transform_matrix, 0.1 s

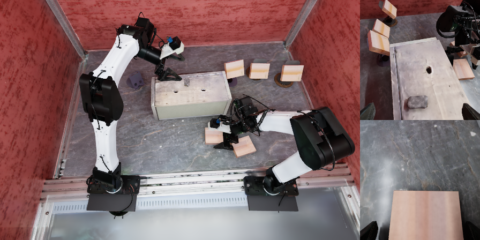R 207 -107 20, -2 68 -73, 100 1 -2, 94. L 401 49 233, -10 -86 -50, -99 11 0, 95. Camera -138 35 845, 46 2 -89, 1 -100 -1
right matrix: 0.007 1.000 -0.017 0.207 0.733 0.007 0.680 -0.107 0.680 -0.017 -0.733 0.020; gripper: 0.094
left matrix: -0.056 -0.993 -0.099 0.401 -0.498 0.114 -0.860 0.049 0.865 0.001 -0.501 0.233; gripper: 0.095

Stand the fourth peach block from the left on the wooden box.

right matrix: 0.013 1.000 0.003 0.211 0.745 -0.011 0.667 -0.109 0.667 -0.007 -0.745 0.016; gripper: 0.095
left matrix: -0.057 -0.993 -0.099 0.401 -0.498 0.114 -0.860 0.049 0.865 0.001 -0.501 0.233
